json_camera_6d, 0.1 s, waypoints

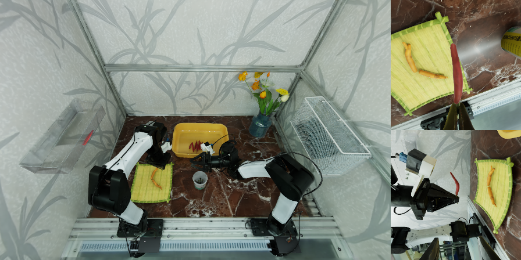R -11 164 781, -99 9 10, 13 66 74, 43. L -159 183 778, 13 72 68, 94 13 -32, 2. Camera 868, 0 -64 -76
{"right": {"position": [-0.011, 0.164, 0.781], "rotation": [-0.001, -0.750, 0.662, 0.129, 0.656, 0.743], "gripper": 0.043}, "left": {"position": [-0.159, 0.183, 0.778], "rotation": [0.317, -0.679, 0.662, 0.940, 0.130, -0.317], "gripper": 0.002}}

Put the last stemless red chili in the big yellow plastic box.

{"right": {"position": [-0.011, 0.164, 0.782], "rotation": [-0.007, -0.747, 0.665, 0.128, 0.659, 0.741], "gripper": 0.044}, "left": {"position": [-0.147, 0.179, 0.766], "rotation": [0.150, -0.671, 0.726, 0.979, -0.002, -0.204], "gripper": 0.000}}
